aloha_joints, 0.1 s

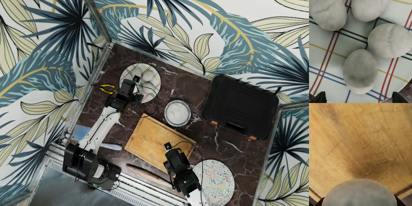R joints 52 102 75 -56 2 1, 217 -26 80, 8 10 -99, 78 -62 0, 68. L joints 2 108 76 -32 0 1, 447 317 72, 43 0 -90, 0 -100 0, 79. Camera 331 141 909, 14 6 -99, 42 -91 0
[0.033, 1.883, 1.321, -0.552, 0.007, 0.023, 0.87, 0.911, 1.772, 1.306, -0.969, 0.031, 0.009, 0.74]

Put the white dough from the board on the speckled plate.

[0.033, 1.882, 1.321, -0.552, 0.007, 0.023, 0.87, 0.862, 1.604, 1.159, -0.957, 0.020, -0.031, 0.62]
